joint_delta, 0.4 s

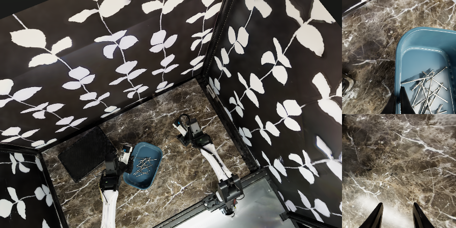R joints -4 98 76 -42 -21 -15, 418 -273 134, 45 32 -83, 31 -93 -19, 41. L joints -25 116 100 -40 23 16, 437 27 151, 28 -58 -77, -77 -61 18, 7. Camera 266 -115 1415, 22 -13 -97, -49 -87 1

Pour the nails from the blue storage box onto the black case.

R500500500500500500501 L518506534447478562493
